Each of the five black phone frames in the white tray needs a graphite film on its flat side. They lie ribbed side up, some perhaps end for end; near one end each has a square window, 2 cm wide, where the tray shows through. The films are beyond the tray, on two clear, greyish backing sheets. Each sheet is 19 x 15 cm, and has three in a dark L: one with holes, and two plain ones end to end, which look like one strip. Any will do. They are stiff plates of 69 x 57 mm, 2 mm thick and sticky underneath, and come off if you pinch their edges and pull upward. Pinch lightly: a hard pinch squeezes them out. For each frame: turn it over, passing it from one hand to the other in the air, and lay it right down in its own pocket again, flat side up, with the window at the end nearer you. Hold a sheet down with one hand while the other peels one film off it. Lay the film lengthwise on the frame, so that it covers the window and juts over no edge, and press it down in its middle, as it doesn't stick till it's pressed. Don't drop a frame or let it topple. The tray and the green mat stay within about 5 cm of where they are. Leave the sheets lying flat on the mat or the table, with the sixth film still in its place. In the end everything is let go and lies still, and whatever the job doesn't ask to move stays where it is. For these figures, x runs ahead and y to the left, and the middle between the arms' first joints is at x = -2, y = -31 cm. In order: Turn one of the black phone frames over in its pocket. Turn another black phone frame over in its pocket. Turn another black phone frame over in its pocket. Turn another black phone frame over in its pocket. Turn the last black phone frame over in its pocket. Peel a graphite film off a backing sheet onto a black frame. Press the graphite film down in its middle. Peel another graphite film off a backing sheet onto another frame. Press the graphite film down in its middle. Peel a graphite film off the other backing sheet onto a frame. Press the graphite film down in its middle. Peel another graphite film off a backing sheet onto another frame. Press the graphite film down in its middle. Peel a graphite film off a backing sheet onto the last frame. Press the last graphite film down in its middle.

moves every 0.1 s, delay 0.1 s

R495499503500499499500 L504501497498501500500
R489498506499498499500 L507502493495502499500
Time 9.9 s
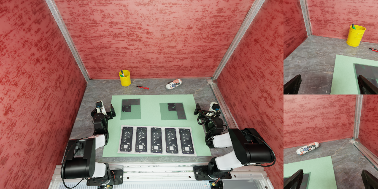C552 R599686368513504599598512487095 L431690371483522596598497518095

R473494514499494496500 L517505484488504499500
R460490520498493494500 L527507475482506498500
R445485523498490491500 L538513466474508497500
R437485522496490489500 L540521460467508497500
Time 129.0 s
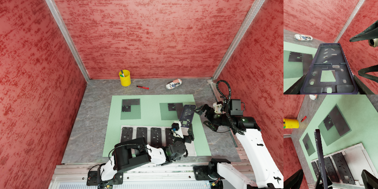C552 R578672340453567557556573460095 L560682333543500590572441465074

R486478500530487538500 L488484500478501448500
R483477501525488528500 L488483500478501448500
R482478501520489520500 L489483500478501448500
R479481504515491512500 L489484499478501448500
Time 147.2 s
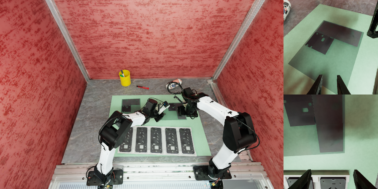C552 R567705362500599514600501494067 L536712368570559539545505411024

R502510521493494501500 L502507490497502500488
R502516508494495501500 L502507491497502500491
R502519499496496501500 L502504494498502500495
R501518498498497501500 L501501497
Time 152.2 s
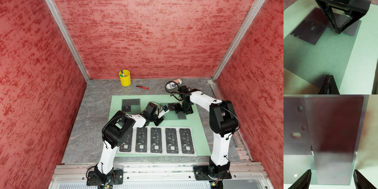C552 R566719370499600503600501500067 L536721364570562534542501409004

R503506497 L499507498
R502504497 L499507498
R502504497 L499507498
R502504497 L499507498
R503504497 L499507498
R503504497 L499507498
R502504497499500499495 L499507498
R501504497499500499495 L499507498
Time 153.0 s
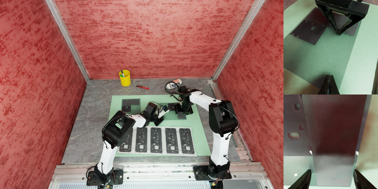C552 R567719370499600503600501500065 L536721364570562534542501409004

R501504497499500499494 L499507498
R501503497499500500494 L499507498
R501503497498500500494 L499507498
R501503497498500500494 L499507498
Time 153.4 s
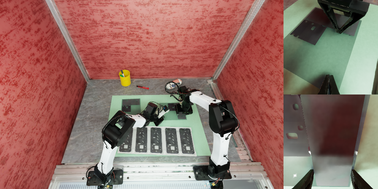C552 R567719370500600503600500500058 L536721364570562534542501409004

R500503497498500500494 L498508498
R500503497498500500495 L499507498
R500503497 L499507498
R500503497498500500507 L498507498
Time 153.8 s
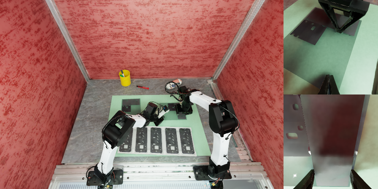C552 R567719370500600503600500500056 L536721364570562534542501409004

R500503497 L499507498
R499503497 L499507498
R500503497 L498507498
R500503497 L499507498
R500503497 L499507498
R500503497 L498507498
R500503497 L499507498
R500503497 L499507498
R499502497 L498507498
R499501497 L498507498
R500497497 L499507498
R500493497 L499508498
R500489497 L498508498
R500484497 L498508498
R500477497 L498507498
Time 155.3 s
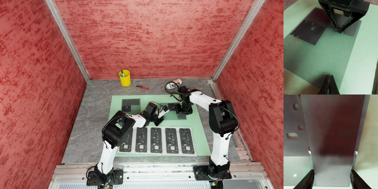C552 R567719370500600503600500500057 L536721364571562534542501409004

R499471497 L498507498
R499462497 L498507498
R500455497 L498507498
R500452494 L498507498
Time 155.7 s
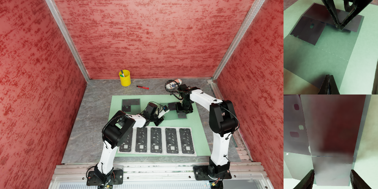C552 R567715370500600501600500500057 L536721364571562534542501409004

R500452491 L498508498
R500459477503500501500 L498508498
R499465465505501502500 L498508498
R498474445506502503500 L498507498
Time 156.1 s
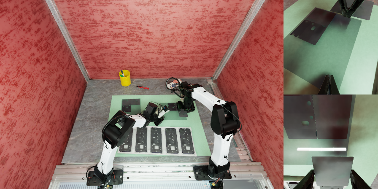C552 R567707366500600499600500500057 L536721364571562534542501409004

R495480436507502504500 L498507498
R493485433509503505500 L498507498
R492486435511504505500 L498507498
R491488437511505506500 L498507498
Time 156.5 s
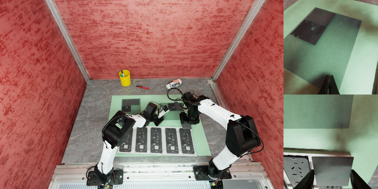C552 R567705341499600499600501500057 L536721364571562534542501409004

R492489438510506506500 L498507498
R494493449509506505500 L498508498
R495497458507507505500 L498508498
R497505477506507503500 L498507498
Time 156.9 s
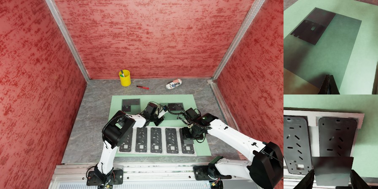C552 R565705319495600506600505500057 L536721364571562534542501409004

R498511490505506502500 L498507498
R498513501504505502500 L498507498
R497512506505503502500 L498507497
R496506509506502503500 L498508498
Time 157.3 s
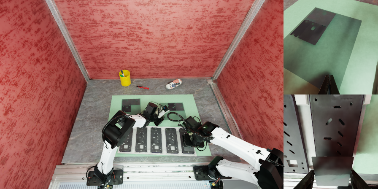C552 R565711312494600505600506495057 L536721364571562534542501409004

R496501509506501502500 L498507498
R496496509505501502500 L498507498
R496494508505501502500 L498507498
R498494506504501501500 L498507498
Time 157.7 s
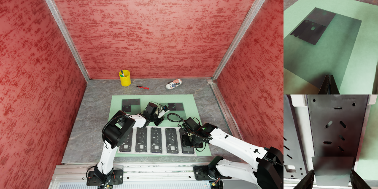C552 R565713313493600506600507494057 L536721364571562534542501409004

R498494506504500501500 L498507497
R498494505504500501500 L498508497
R499494505504500501500 L498508498
R499494505504500501500 L498507497
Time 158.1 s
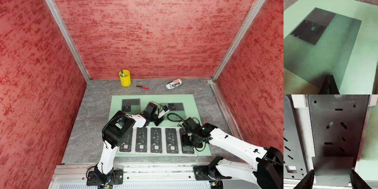C552 R564712313493599507600508494057 L536721364571562534542501409004

R500495505503500500500 L498507498
R500497503 L498507498
R500498503 L498507497
R499498502 L498508497
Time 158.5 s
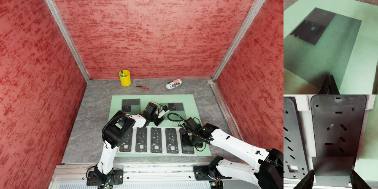C552 R565711313493599509600508495057 L536721364571562534542501409004

R499498502 L498508497
L498507498
L498507497
L498507498
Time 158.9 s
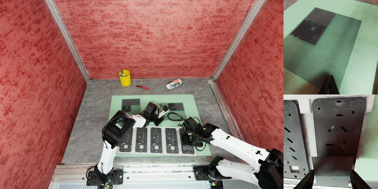C552 R564711314493599510600508495057 L536721364571562534542501409004

L498507498
R501502499 L498507497
R501503500499500499500 L498508498
R503506499498500497500 L498507498
R504509498497501496500 L498508497
R503508498498501497500 L498507498
R503507498498500497500 L498508497
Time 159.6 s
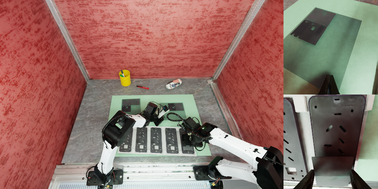C552 R565712314495600508600505494057 L536721364571562534542501409004

R503508497497500497500 L498507498
R504510496496500496500 L498507498
R504509496496500496500 L498507498
R503508496496500497500 L498507498
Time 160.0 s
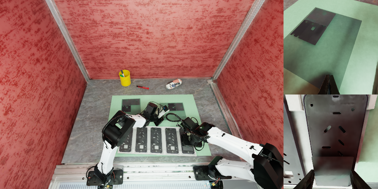C552 R565714314498600506600503494057 L536721364571562534542501409004

R502506497497500498500 L498508498
R502504498 L498508497
R501502498 L498507498
R501502499 L498508498
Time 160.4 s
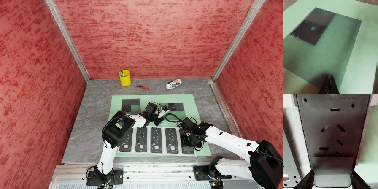C552 R566715313500600504600501494057 L536721364571562534542501409004

R501502498 L498507497
R501502498 L498508498
R501502498 L498507498
R501502498 L498507498
R501502498 L498508498
R501501498 L498507498
R501501498 L498507498
R501501498 L498507498
R501501498 L498507498
R501501498 L498507498
L498507498
R501501499 L498508498
L498507498
L498507498
L498508498
R500500499500500500514 L498507498
R500500499500500500508 L498508497
L498507498
